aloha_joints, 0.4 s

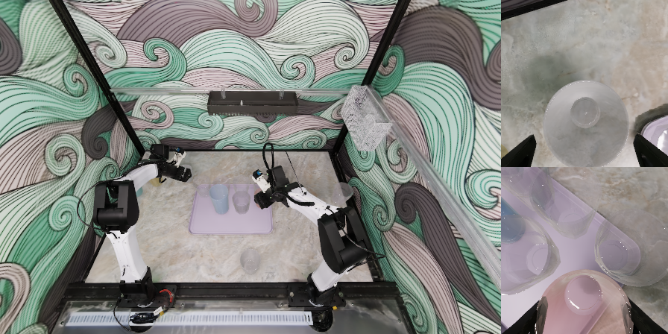R joints 23 94 60 -22 -10 -14, 366 -120 103, 45 37 -81, 64 -77 1, 72. L joints 2 119 88 -27 11 17, 516 274 81, 53 -19 -82, -34 -94 0, 89. Camera -130 -64 879, 65 0 -76, 0 -100 0
[0.026, 2.068, 1.528, -0.464, 0.198, 0.289, 0.91, 0.402, 1.641, 1.048, -0.389, -0.172, -0.251, 0.75]

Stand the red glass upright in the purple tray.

[0.009, 2.128, 1.567, -0.430, 0.193, 0.282, 0.91, 0.409, 1.663, 0.992, -0.332, -0.164, -0.240, 0.68]
